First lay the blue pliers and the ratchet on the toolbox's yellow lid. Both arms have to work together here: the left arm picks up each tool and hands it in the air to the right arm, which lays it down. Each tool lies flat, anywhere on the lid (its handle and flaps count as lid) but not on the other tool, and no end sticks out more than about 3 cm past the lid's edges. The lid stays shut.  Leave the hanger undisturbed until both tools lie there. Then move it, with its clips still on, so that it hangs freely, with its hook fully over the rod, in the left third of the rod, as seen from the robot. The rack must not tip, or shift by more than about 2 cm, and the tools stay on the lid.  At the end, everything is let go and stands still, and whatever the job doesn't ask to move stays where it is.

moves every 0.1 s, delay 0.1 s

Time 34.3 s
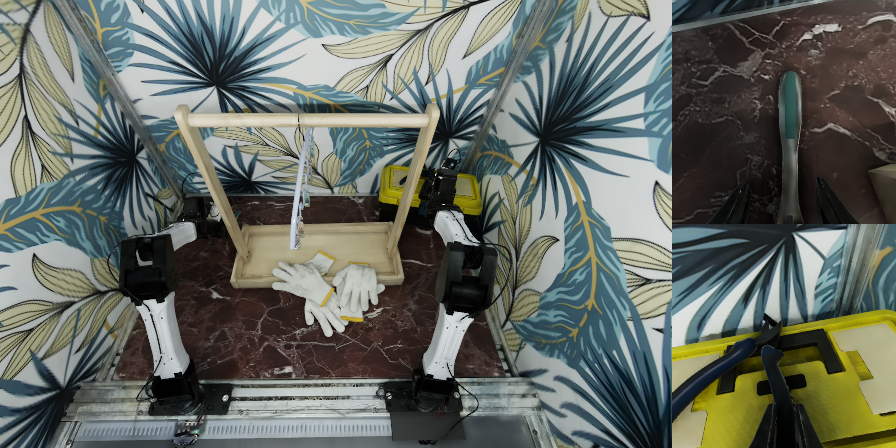C551 R587667431524541588595509469012 L399718417513576563598501479046

R502511497 L502505504
R502511497 L502503504
R502511497 L502502504
R501511497 L502502504
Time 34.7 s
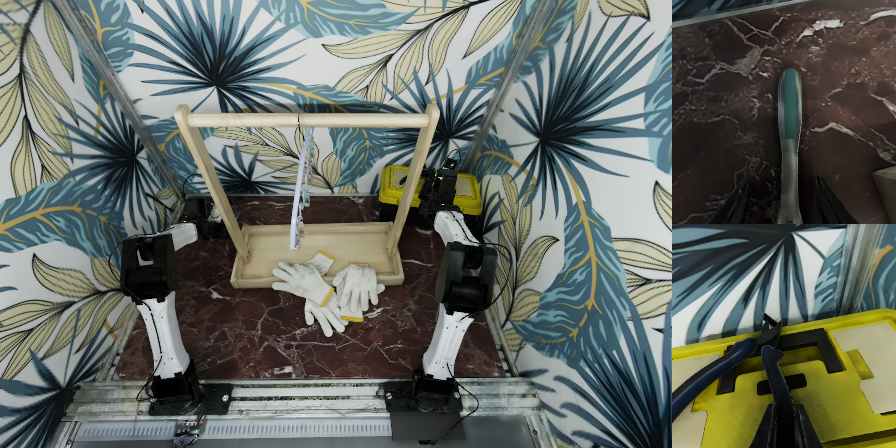C551 R587667431524541588595510469012 L399718417513576564598501479046

R501511497 L502502504
R502510497 L502502503
R502509497 L502501503
R502508497497500500534 L502500502501501500460
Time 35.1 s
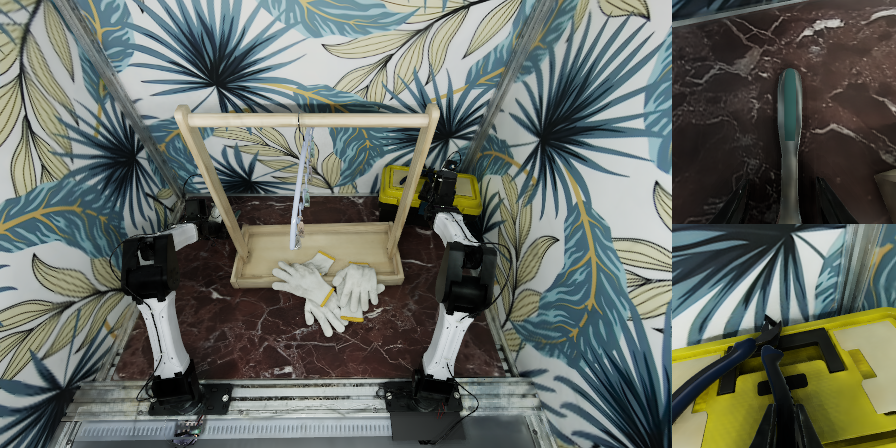C551 R587668432524539589595512470012 L399719418513576564598501479046

R501508497497500499534 L501500501500501500460
R500508497497500499526 L500500501500500500474
R500506498 L500501499499500500486
R500504499 L500501499499500500487
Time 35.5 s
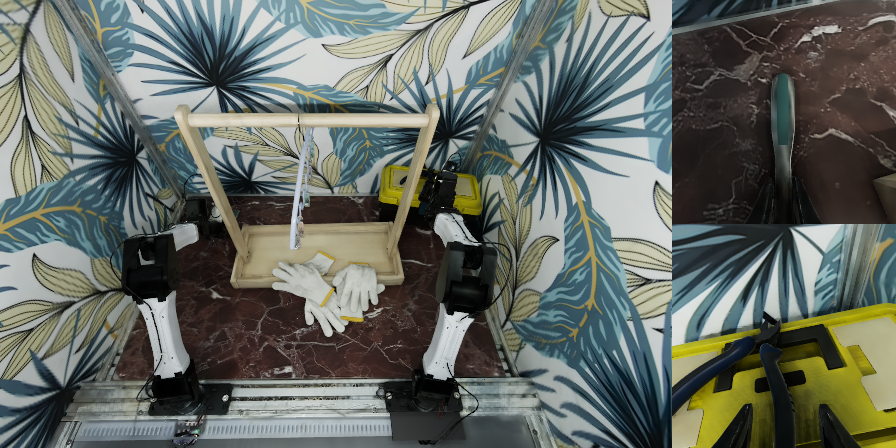C551 R587669431524540588595511470045 L400718419513575565598502479014

R500502499 L500502499499500500487
R500502499
R500502499
hold
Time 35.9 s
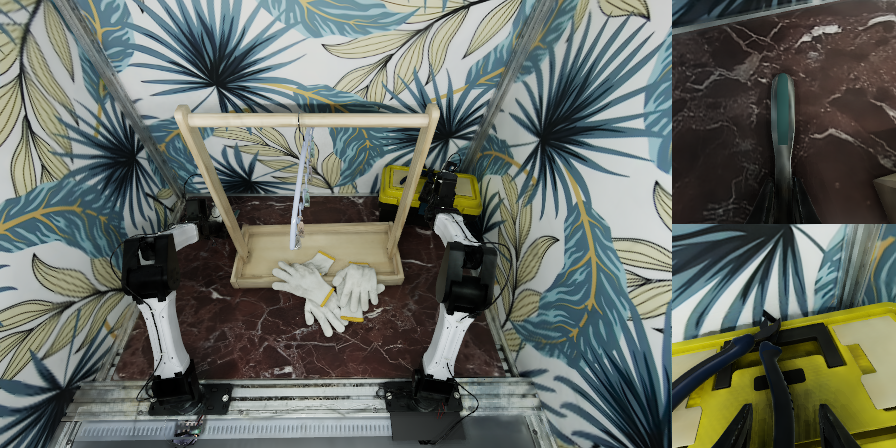C551 R587669431524541588595510470045 L400718419513575565598502479014

hold
hold
hold
hold
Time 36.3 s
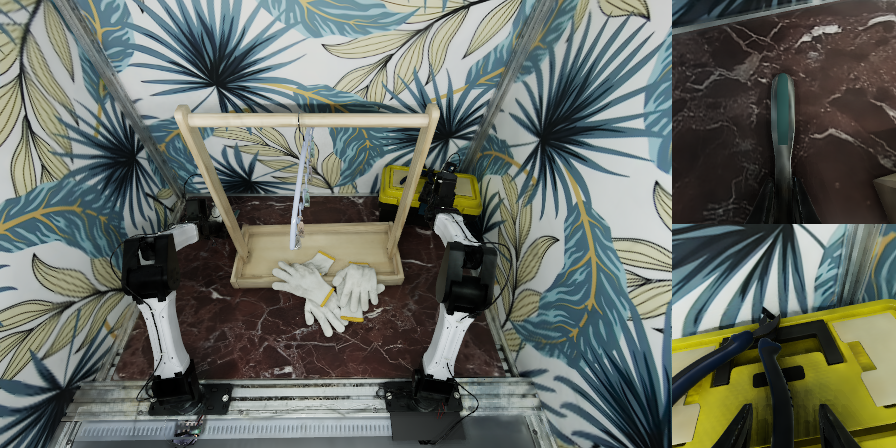C551 R587670431524542588595510470045 L400718419513575565598502479014

hold
R499490498 L498492499
R498481495 L497484500
R493466482501495500500 L493466492499502500490
R488452468501491499500 L488449486501503500490
R484455460502485498500 L489448473502506500490
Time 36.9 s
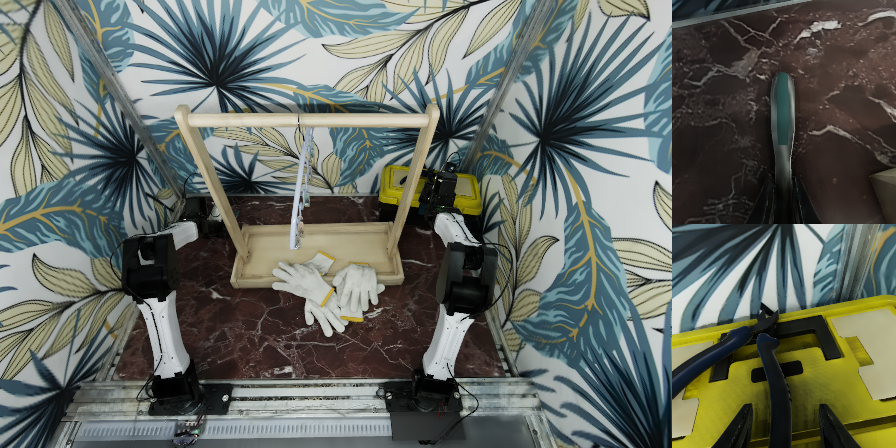C551 R586665426521544587596509472045 L399717415514579559598499478013

R483467458503482498500 L487448465505508500490
R482489463501480498500 L489452463508509500490
R480505467499479498500 L493458464510511500490
R477505468499478498500 L495462465511512500490
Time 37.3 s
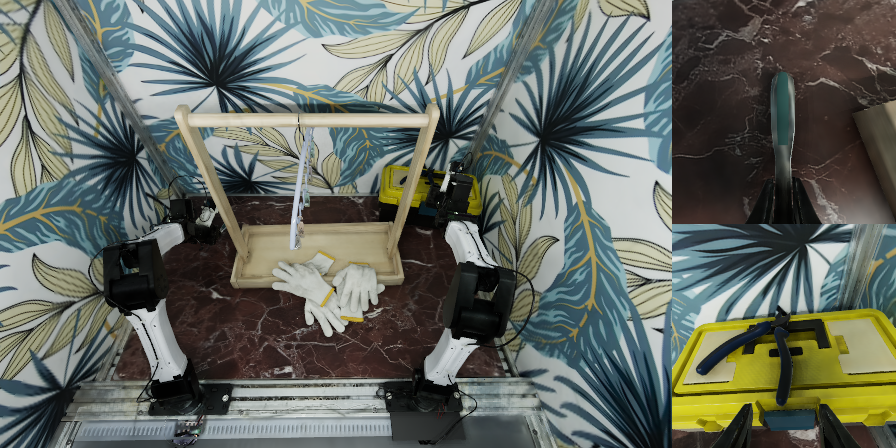C551 R584661414510544589599507485045 L395712402517581556597498474013

R477496468502478497500 L496463467511513500490
R477488467504478497500 L495461467512513500490
R477488466504477497500 L495461467513513500490
R477492467503477498500 L496463466512513500490
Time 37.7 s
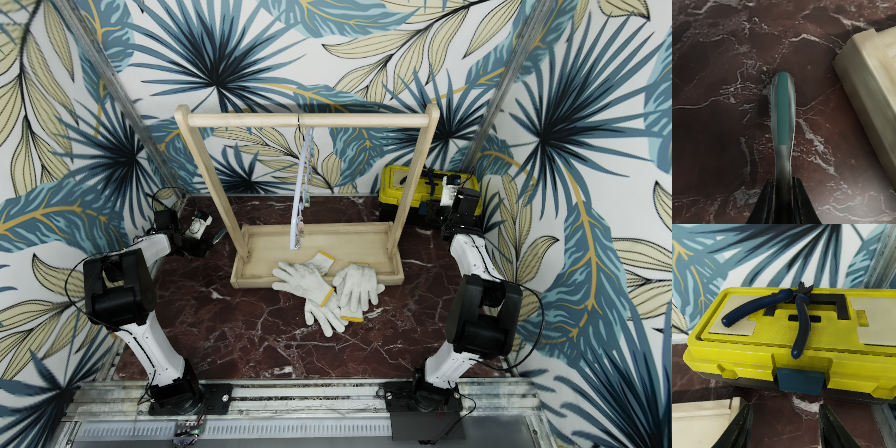C551 R580663404495545589600505503045 L392710388523581554594496466013

R476497465502477498500 L498465465512513500490
R474500464501477498500 L500467464511514501490
R474501463501477498500 L502469463511514500490
R473500463501476499500 L505470462510515500490
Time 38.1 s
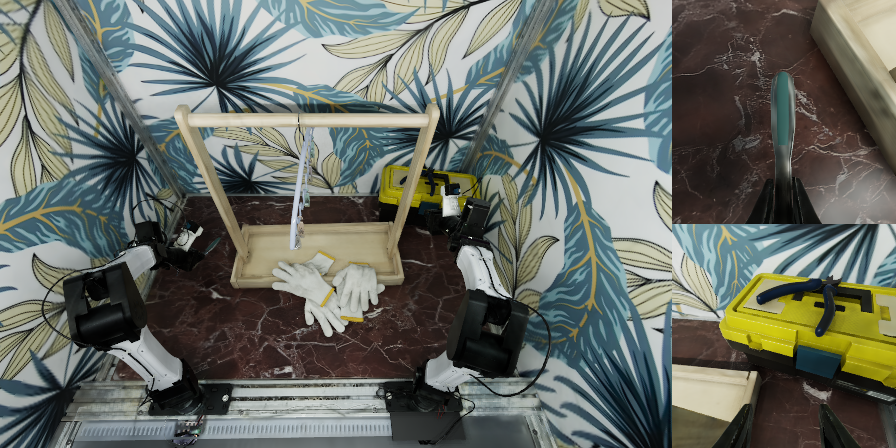C551 R575664393478546586597502523045 L389706374528580553590496458013

R473500462500476499500 L509471460510515500490
R473502463500477499500 L512473460510515500490
R471503462500476499500 L518474460510516499490
R470504461500476499500 L522475461509516499490
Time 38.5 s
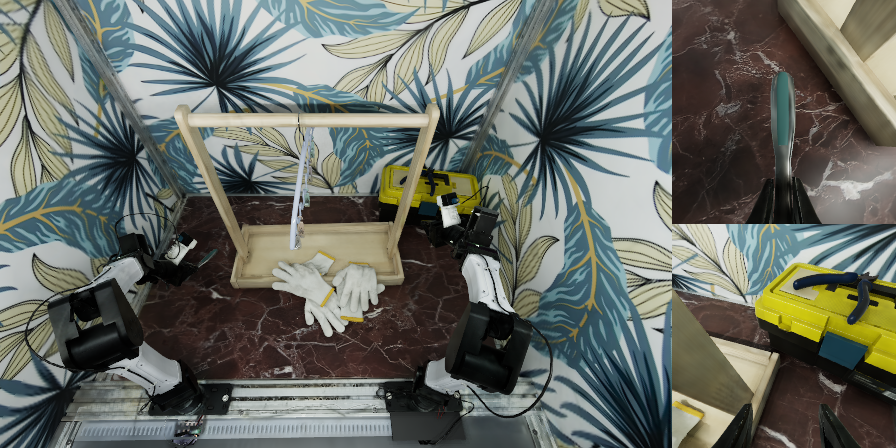C551 R571665383464547581591499541045 L391703360534579551585497448013

R470504462499477500500 L525476462509516499490
R469505461499477500500 L531477464508515498490
R468505460499477501500 L535478466508515498490
R468506460499477501500 L538479468508514497490
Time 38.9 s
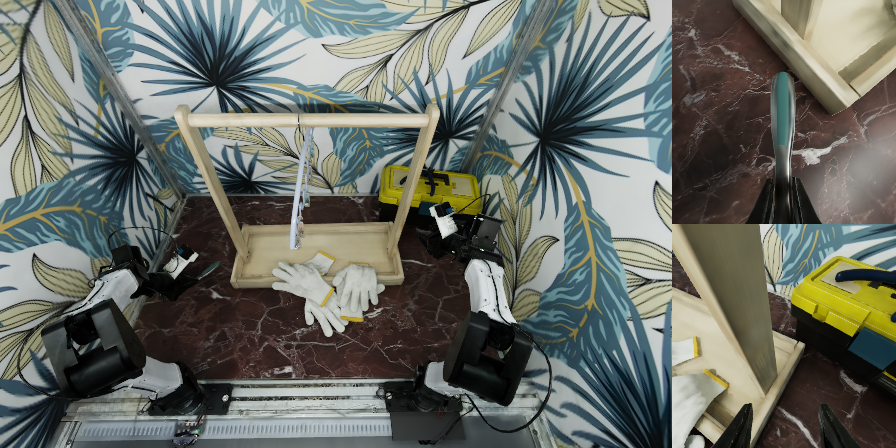C551 R565666375453549573583497556045 L397701350539579547579498439013

R468505461499477502500 L541480471508514497490
R467505461499477502500 L546481474507514497490
R467504461499478502500 L547482477507513497490
R466502461499478502500 L547483480506511496490
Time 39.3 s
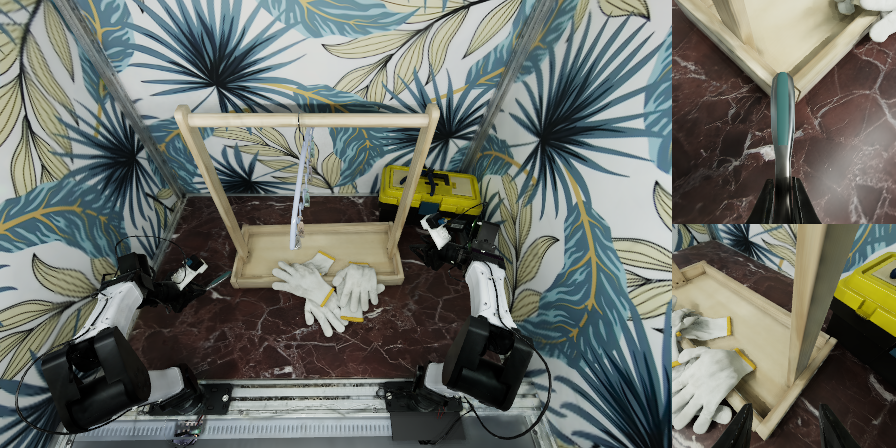C551 R559669366441552562571496571045 L408698342544579543571499429013

R465500461500478502500 L547484482506509496490
R464499462499478503500 L545485485505508496490
R463498463500477503500 L544486485504507496490
R462496464500477504500 L542487487503505497490
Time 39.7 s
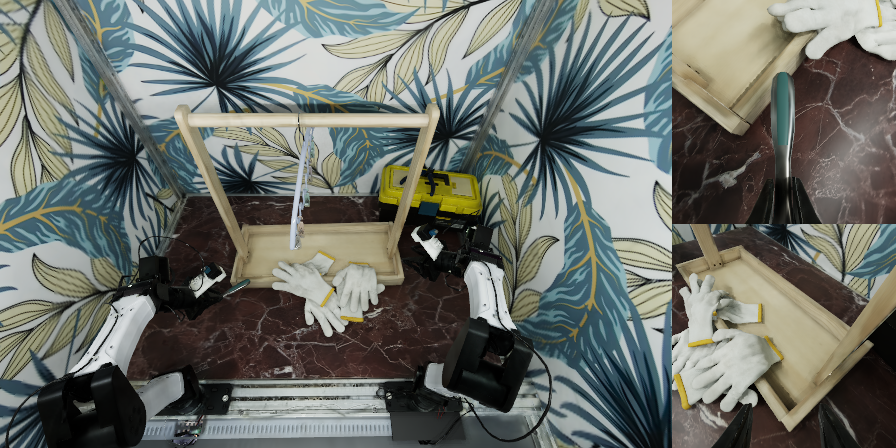C551 R552672357432554549556495583045 L423695336550577538561500421013

R464495466500479504500 L541489488503504497490
R463495467499479504500 L540488489504503497490
R463496467499480504500 L539488491505503497490
R464496468498480505500 L538487493506503497490
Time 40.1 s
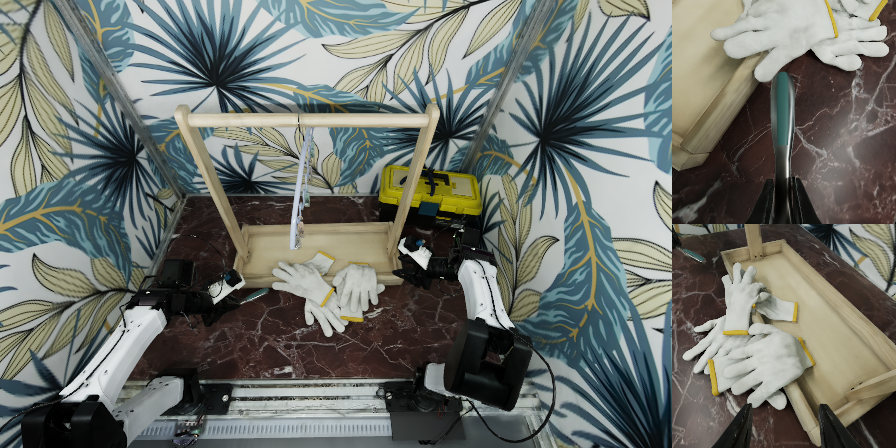C551 R543673348425556534538494592045 L437695330554578531553497415013

R465497468498481505500 L539486495506502497490
R464498467497481505500 L540485496506502497490
R465498468496482505500 L539484497507502496490
R465500467495482504500 L539483498507501495490
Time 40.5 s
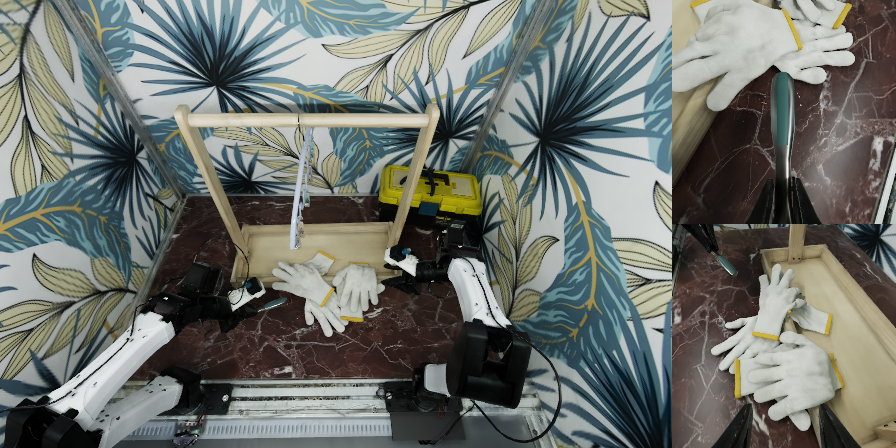C551 R534674342420557519518492598045 L450694324555580525544497410013

R466502467495482504500 L541481500508501495490
R468503467494483503500 L542480501507502494490
R469505466493483502500 L544477502508502493490
R471506467492484501500 L545472505509501491490
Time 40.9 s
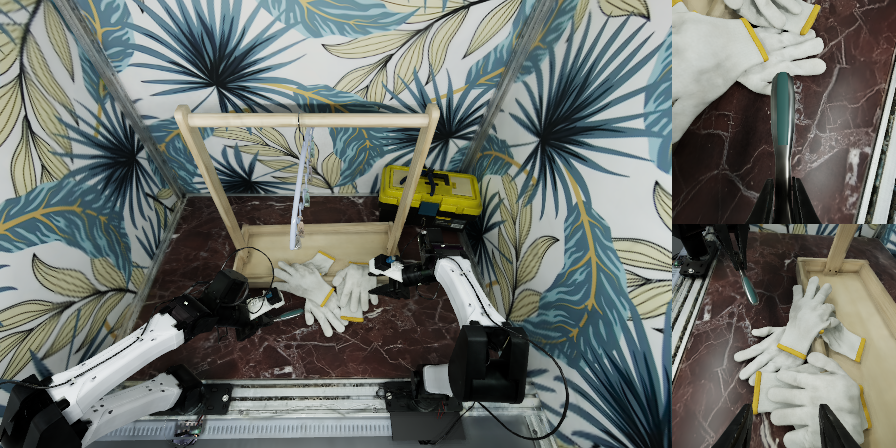C551 R524674334418557503496490599045 L463696319554582518536497407013

R474506469492485501500 L544470506510501490490
R481506473492489501500 L536470508509500490490
R485505476492491501500 L531471509508499490490
R487504478492493500500 L528472509508500490490
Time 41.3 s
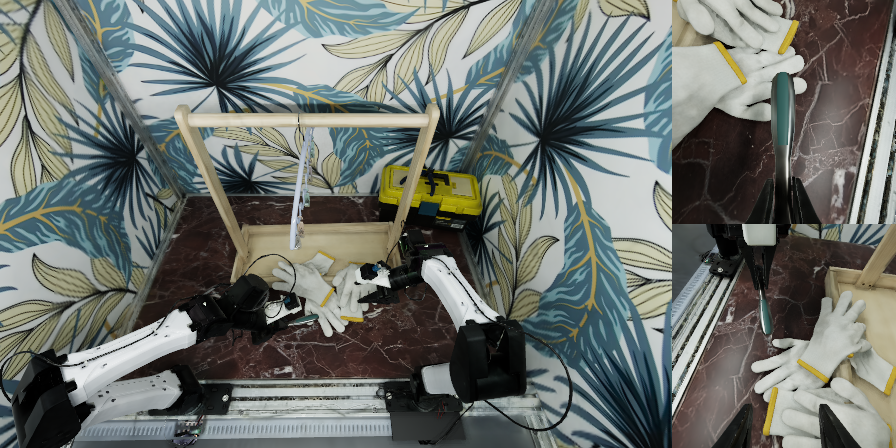C551 R518676329418557492484491598045 L472694317555582517533498406013

R488504480492493500500 L527473508508500490490
R490504482492495500500 L525473508508500490490
R492503484492496500500 L523472508507500489490
R493502485493496501500 L521472509507500489490
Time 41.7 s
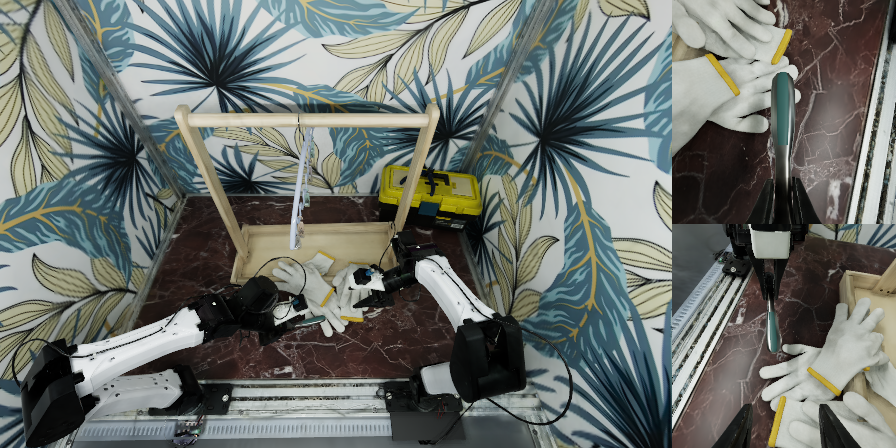C551 R515677327420558487478492597045 L475694316555582517532498405013

R493502485493496501500 L521472508507500489490
R493502486493497501500 L521473507507501489490
R493501485493496501500 L521473506507501489490
R495501487493498501500 L519473508507500489490
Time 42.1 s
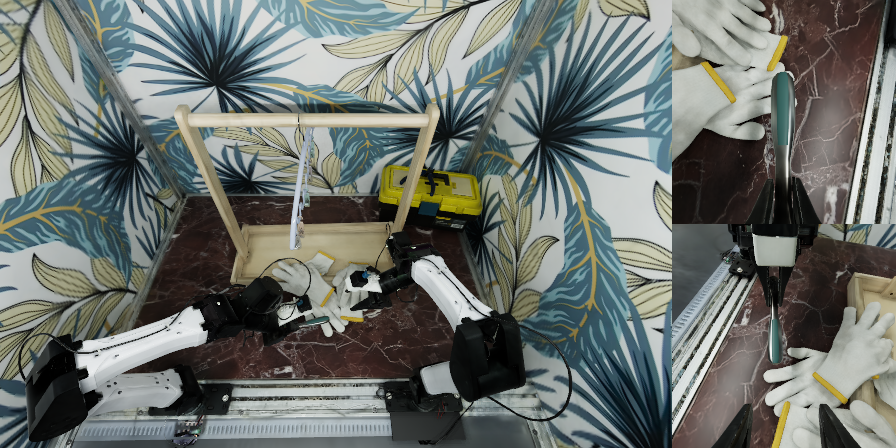C551 R513677325420558483474493596045 L478694316555582516530498405013

R497501489493499501500 L516473509507500489490
R498500490494499501500 L515473510507499489490
R499500490494499501500 L514473510507499489490
R499500490493499501500 L514474509506500489490
R498500490493499501500 L514474509506500489490
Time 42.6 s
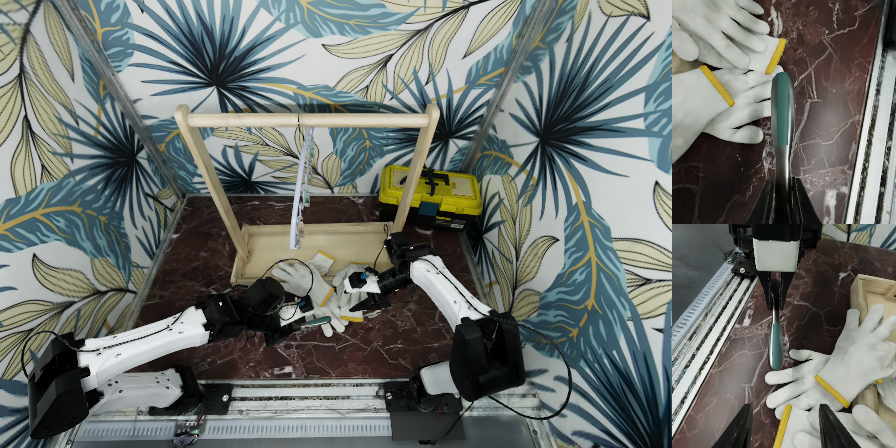C551 R513677325421558482474494596045 L479693316556581517531499405013

R499500490494500501500 L512476508506500490490
R499498492495500501500 L509480505505500492490
R499498494496500501500 L505486502503500495490
R499496496 L503493501501500497490
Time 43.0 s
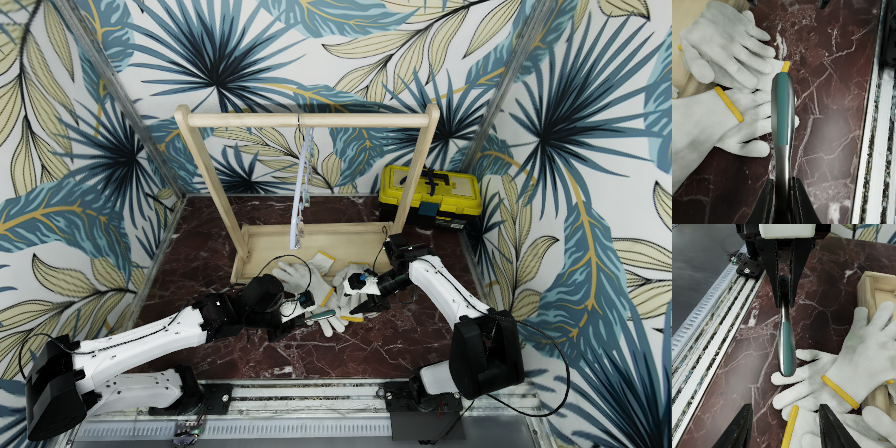C551 R513678323421558480473497596045 L482688318562576521531502405013

R498497498 L501498500
R499497499 L500501498
R499498500 L499502498
L499502499
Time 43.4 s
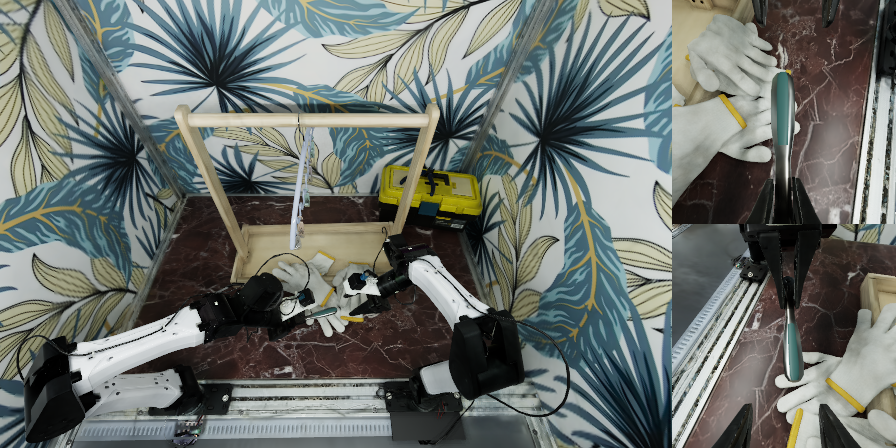C551 R513677322421557479473498596045 L482687318563575522531502405013

L499502499
L499502499
L499502499
L499502499
L499502499
L499502499
L499502499
L499502499
L499502499
L499502499
L499502499
R498501501 L499502499
R496503500 L498502499
R492506500 L498502500
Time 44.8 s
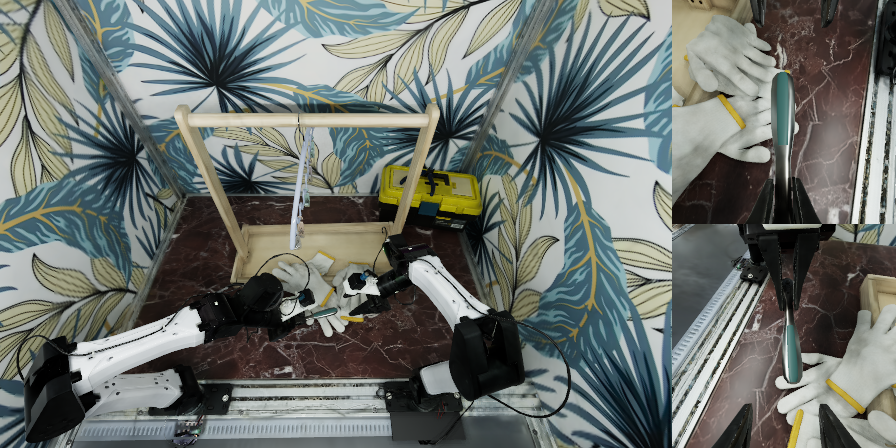C551 R512677322420557478473498596045 L482687318563575521531501405013

R489509499500499500500 L498502500
R487511499 L499502500
R487512501 L499502500
R486512502501500500500 L499502500
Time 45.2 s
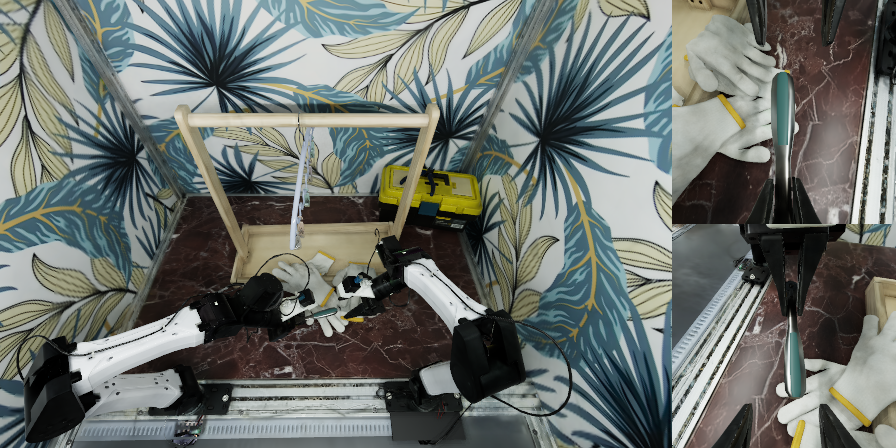C551 R508680320421556476471499596045 L482687318563575521531501405013

R487512503 L499502500
R490509503
R492509504
R492509504
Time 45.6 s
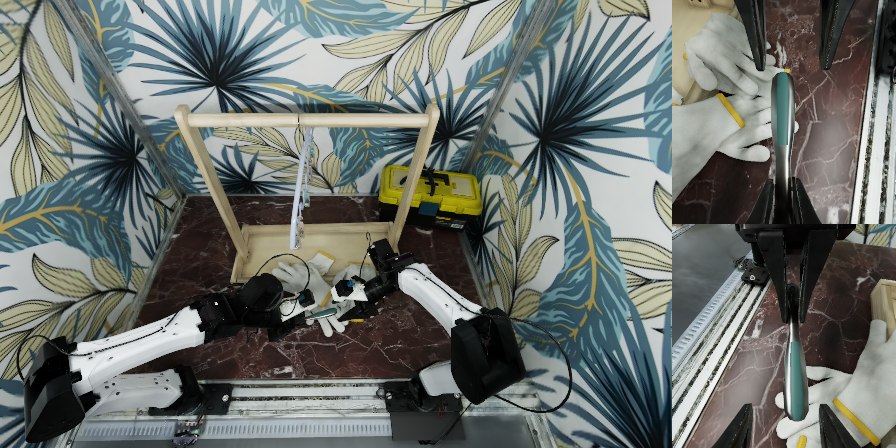C551 R504682320421556476470498595045 L482687318563575521531501405013

R492510503501500499500
R494509503
R495509504
R495511503
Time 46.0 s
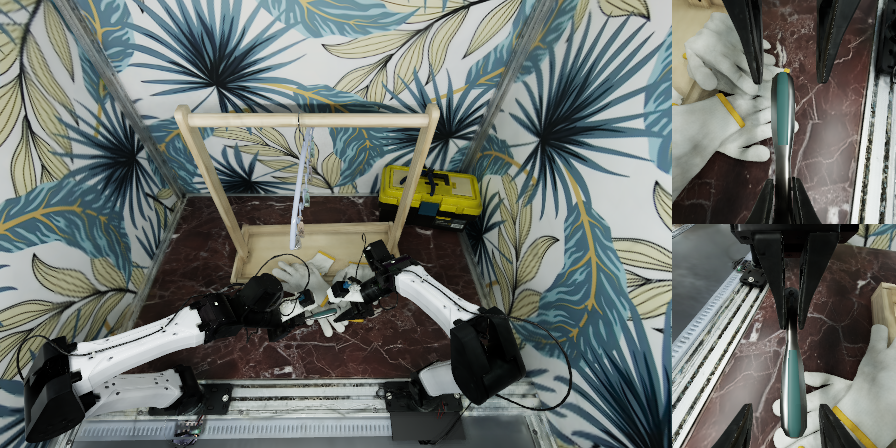C551 R502682320420555476469497595045 L482687318563575521531501405013

R496512503
R497511503
R497511504
R498510504
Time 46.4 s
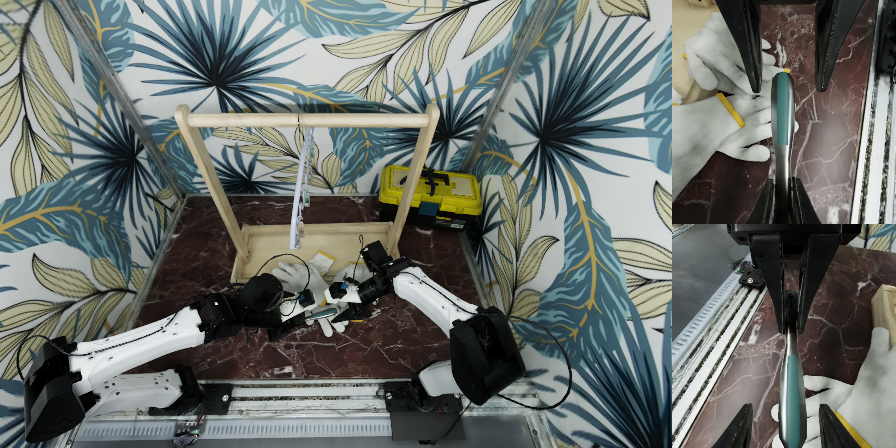C551 R501683319420555476469497595045 L482687318563575521531501405013

R500510504
R501510504
R501510504
R501510504
